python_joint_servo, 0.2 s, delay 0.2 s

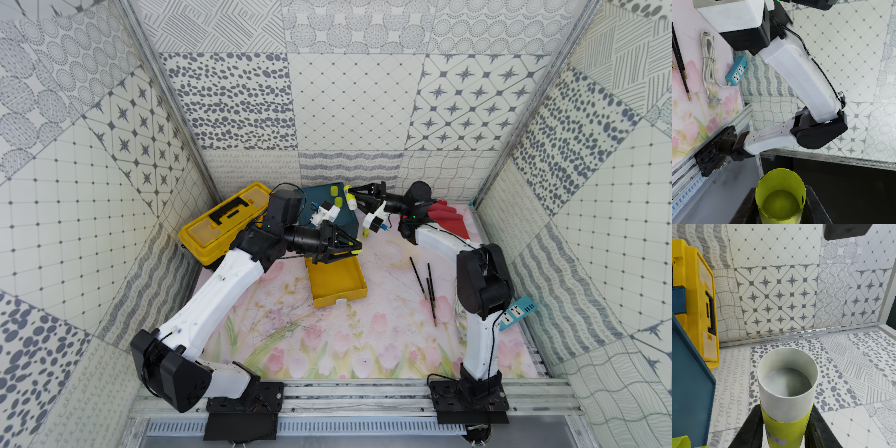R joints 19 118 88 49 -63 -69, 456 12 340, 12 98 15, 5 -16 99, 24. L joints -29 79 81 -35 57 -55, 249 17 371, -2 -96 -27, -8 -27 96, 24. Camera -110 63 901, 63 -1 -77, -1 -100 0
right.servo_j([0.331, 2.062, 1.544, 0.863, -1.097, -1.207])
right.gripper.move(0.024)
left.servo_j([-0.506, 1.375, 1.413, -0.609, 1.001, -0.968])
left.gripper.move(0.024)

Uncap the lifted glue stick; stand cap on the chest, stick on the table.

right.servo_j([0.320, 1.978, 1.395, 0.931, -0.971, -1.053])
right.gripper.move(0.000)
left.servo_j([-0.410, 1.499, 1.480, -0.603, 0.990, -0.651])
left.gripper.move(0.000)
